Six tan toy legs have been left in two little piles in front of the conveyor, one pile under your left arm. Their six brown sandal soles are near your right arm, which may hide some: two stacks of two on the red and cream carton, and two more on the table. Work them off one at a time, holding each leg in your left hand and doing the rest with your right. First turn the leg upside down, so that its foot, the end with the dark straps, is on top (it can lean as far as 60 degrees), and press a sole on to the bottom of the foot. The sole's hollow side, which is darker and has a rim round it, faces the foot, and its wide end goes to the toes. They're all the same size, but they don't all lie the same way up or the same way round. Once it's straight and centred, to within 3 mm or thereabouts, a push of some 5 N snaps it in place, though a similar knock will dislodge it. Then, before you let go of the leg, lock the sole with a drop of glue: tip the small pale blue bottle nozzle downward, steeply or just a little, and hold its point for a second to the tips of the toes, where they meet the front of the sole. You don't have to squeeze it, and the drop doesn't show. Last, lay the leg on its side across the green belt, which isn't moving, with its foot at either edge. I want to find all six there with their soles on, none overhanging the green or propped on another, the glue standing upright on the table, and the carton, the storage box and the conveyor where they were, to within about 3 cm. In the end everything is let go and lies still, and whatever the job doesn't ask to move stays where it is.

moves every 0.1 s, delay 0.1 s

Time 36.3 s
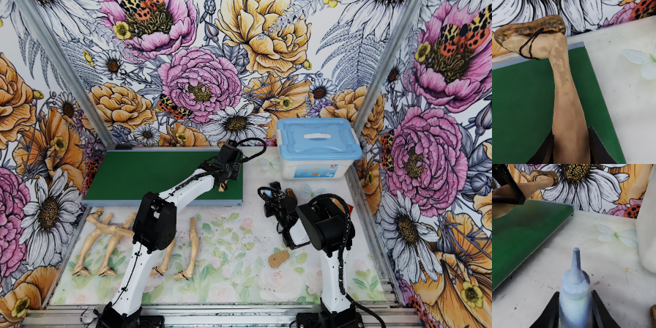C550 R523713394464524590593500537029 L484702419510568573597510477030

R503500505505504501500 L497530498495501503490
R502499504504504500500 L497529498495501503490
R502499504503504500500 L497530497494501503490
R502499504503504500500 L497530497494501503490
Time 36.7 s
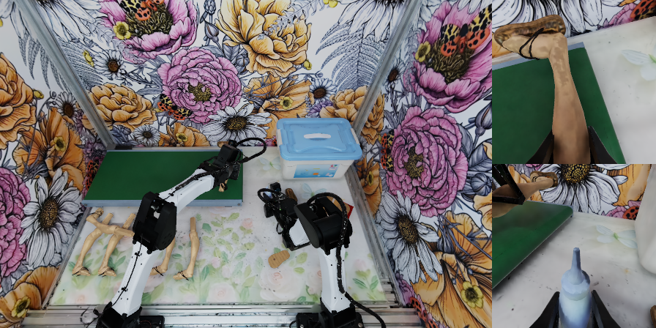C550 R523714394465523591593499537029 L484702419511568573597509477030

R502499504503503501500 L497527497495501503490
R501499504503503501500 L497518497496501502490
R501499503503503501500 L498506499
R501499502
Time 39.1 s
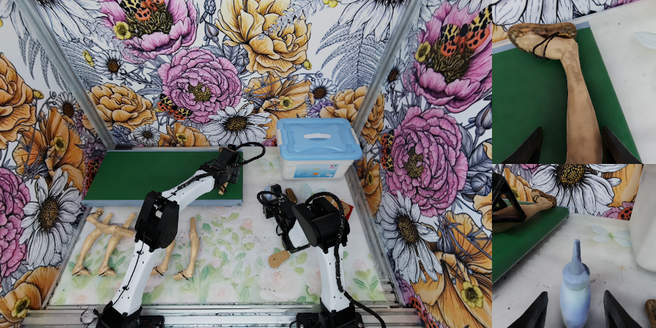C550 R525715392468522592594499534054 L482709418508573568597512477058

R522493468487505501500 L477447472501486494500
R527495475480508501500 L458451464501477492500
R534503478473511500500 L443462459501470492500
R538510479467513500500 L431479453499465492500
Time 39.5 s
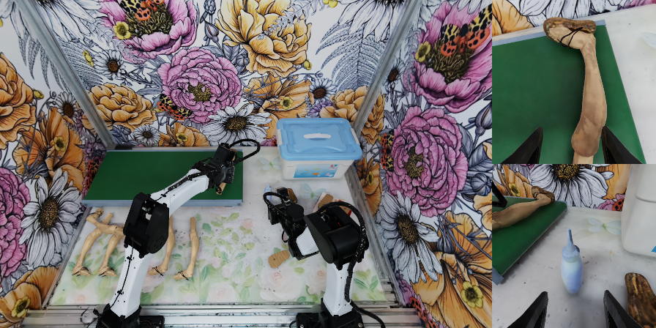C550 R530709384470529591595503530054 L474700410501574567599509489058

R538517476463514500500 L424491451498462493500
R539517475461516501500 L419495451498460494500
R539515473460517501500 L418494450500459495500
R542513469458519501505 L420492449502460495500
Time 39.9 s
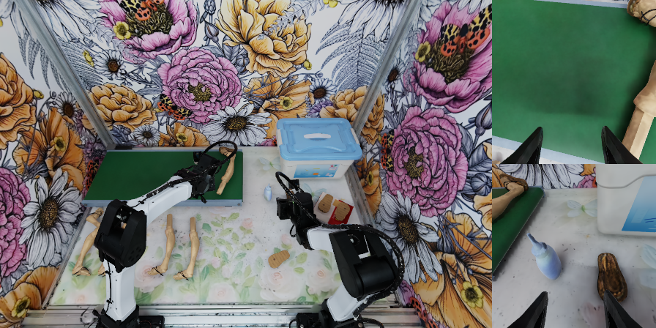C550 R540706382480551583598512516054 L453699394481577561597505524058

R544511466457520502505 L420492448503461496500
R546508461455522502500 L420493447504461497495
R547505457453524502500 L420494447504462499495
R547502454451525503500 L421496446504463500500
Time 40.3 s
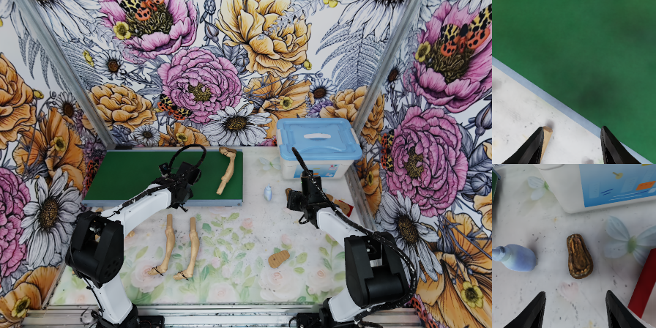C550 R554701380494578562598518488058 L426699378460578549579502562054

R548505451448527503500 L422497445504463501500
R547507451450526503505 L423497444504464503500
R543503453453524503505 L424497444504465504500
R532501459464517502500 L429498446504469504500
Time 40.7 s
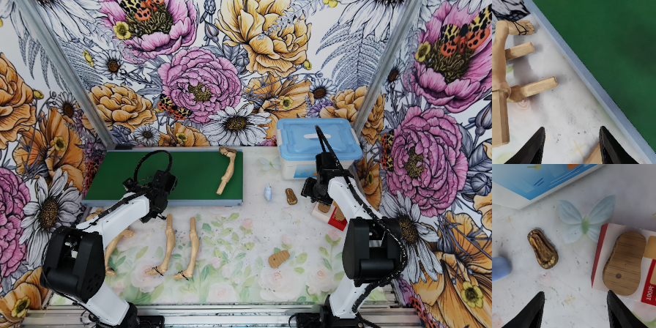C550 R569699379501595530590512457062 L402699363444576533551500586054

R522499465472512501500 L435498448504472505500
R511501466480507500500 L452498458503479504500
R505502471485504500500 L467498467501485504500
R503502475488502499500 L483498479501491503500
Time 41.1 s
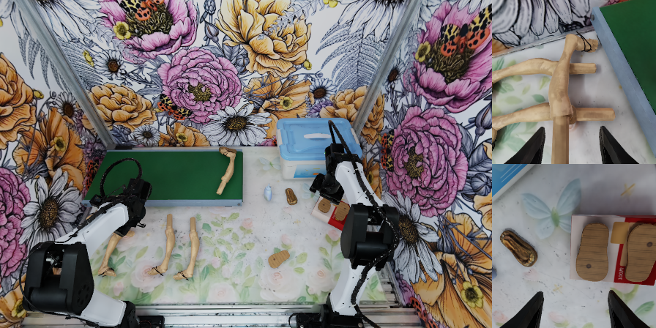C550 R574698376502599516585507448062 L386700352436574521530499595054

R504502480490501499500 L491498484500495502500
R504501482492501499500 L496498487500497502500
R504501484493501499500 L496498488
R504501485494501499500 L496498488
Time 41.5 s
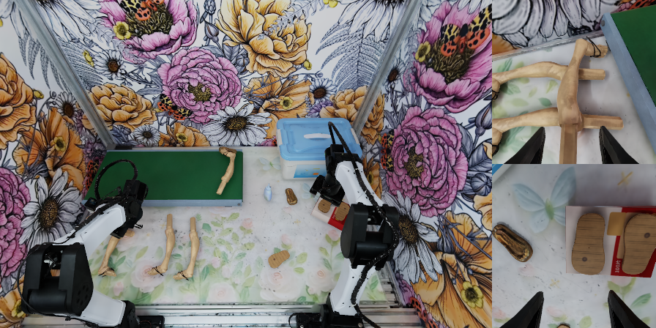C550 R574698373502599511585504447062 L383700350434573519526498597054

R503501489495501499500 L496498488
R501500493497500499500 L497497490
R500500496 L498498494
L498500496
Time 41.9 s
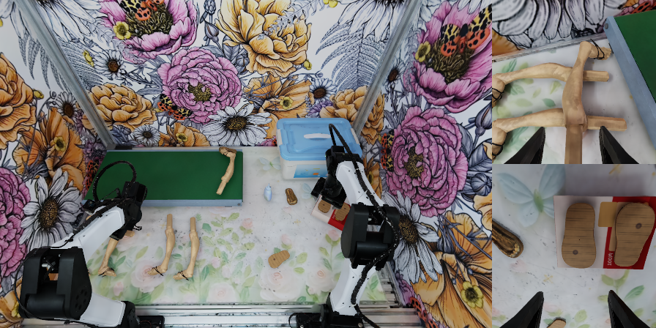C550 R575699371503600507584501446062 L383699349433572519524497597054

L499501497
L500501498
hold
hold
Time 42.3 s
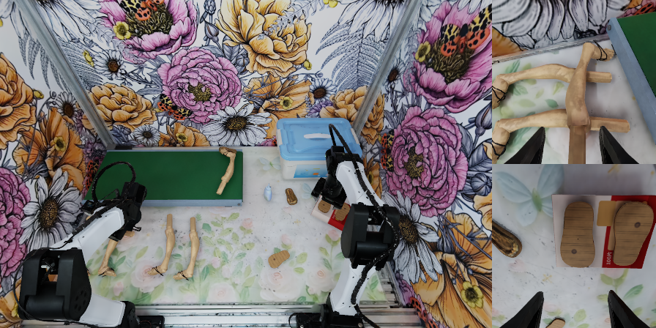C550 R575699371503600506584501446062 L382699348433572518524498597054

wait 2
R502504506502499500500 L499504505498503497500
R504507512504499500500 L498507509497506495500
R507517515504499500500 L491514513496508491500
R511527515 L486520518495509488500
R510533510499500501500 L482524519495507488500
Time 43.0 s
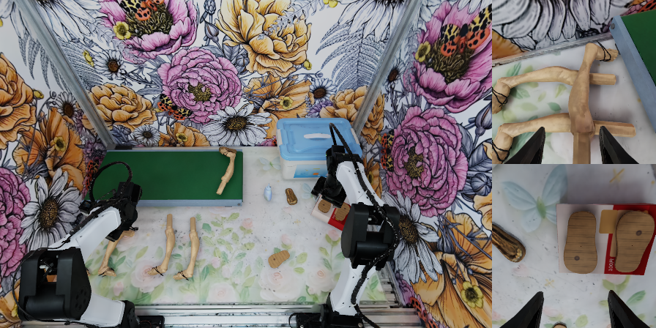C550 R576700373503599510584503446062 L379700347435574516525501597054

R508533506 L481526521496506489500
R504524503498499502500 L486523522499506492500
R502517502 L489519523502505494500
R501511502 L494517520503505495500
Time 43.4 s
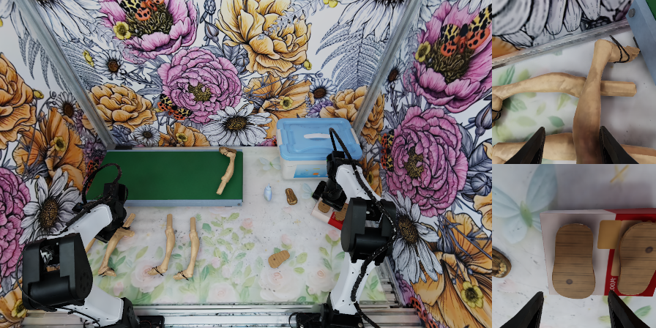C550 R579708374503600508584501445062 L371708348441580511526506597054

R500509501 L496518516502504496500
R499508501 L498516511501503496500
R499507501 L500516508500503496500
R499507501 L502513506500503496500
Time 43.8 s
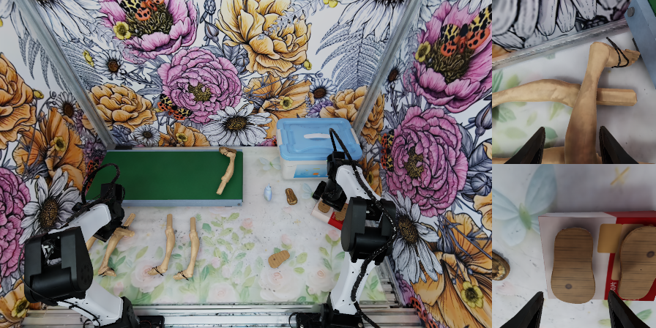C550 R579708374503600508584501446062 L369711350442581512526505596054

R500506500 L503511506500503497500
R499505499 L503509507500503497500
R499502500 L503509507501502497500
L503509507501502497500
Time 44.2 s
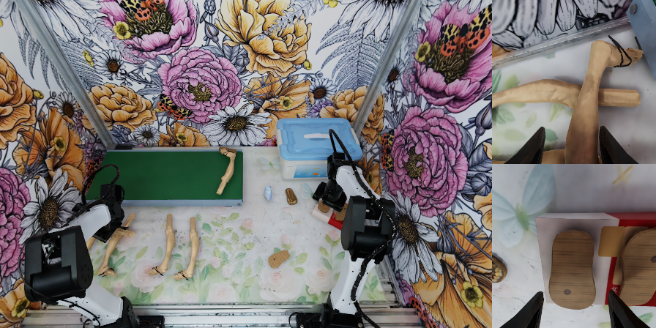C550 R579710374502600507584502446062 L369712350442581512527505596054

L504509507500502497500
L503508505500502497500
L503504504
L501500503
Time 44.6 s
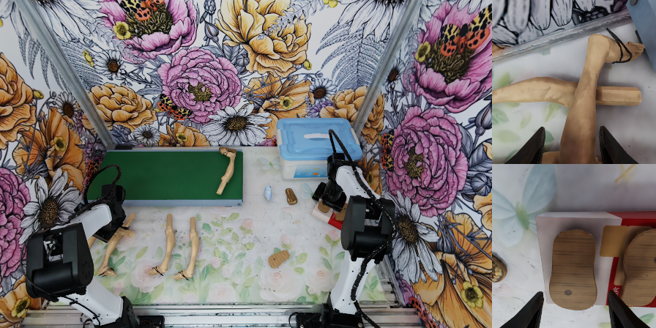C550 R579710374502600507584502446062 L369714351444582512528505596054

hold
hold
hold
hold
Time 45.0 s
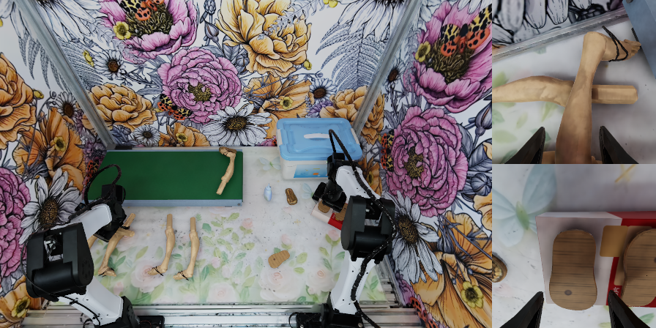C550 R579710374502600507584502446062 L370714352445583513529504596054

R500499500500500500495 L499499500500500500460
R500499500500500499495 L500499500500500500460
R500499500500500499494 L500499500500500500467
R500499500500500500494 L500499499500500500469
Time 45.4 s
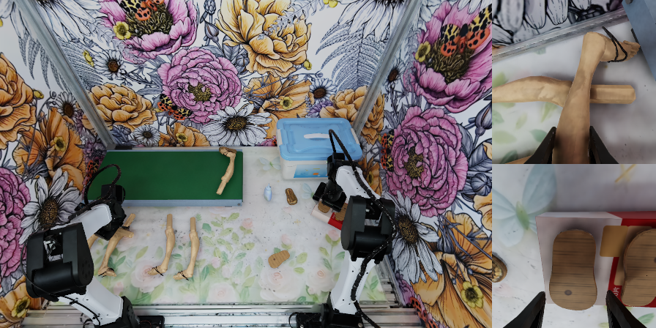C550 R579710374502600507584502446057 L370714352445583513529504596032

R500499500500500500494 L500499499500500500469
R500499500500500500494 L500499499500500500469
R500499500500500500494
R500499500500500500494
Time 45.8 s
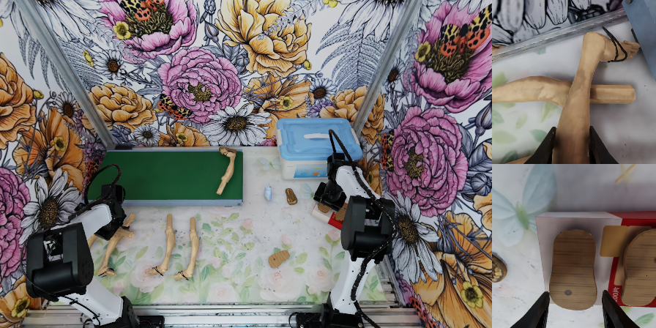C550 R579710374502600507584502446048 L370714352445583513529504596032

R500499500500500500494
R500499500500500500494
R500499500500500500494
R500500500500500500494
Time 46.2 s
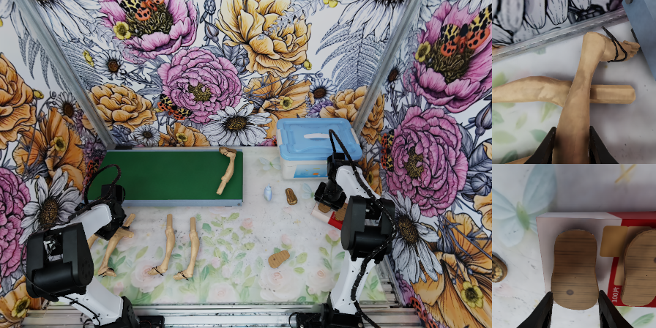C550 R579710374502600507584502446043 L370714352445583513529504596032

R500500500500500500495
R500500500500500500495
R499496499499500500507 L500496497499500500490
R499493497 L501492494498500500490
R492482496500498503500 L505482493498502498490
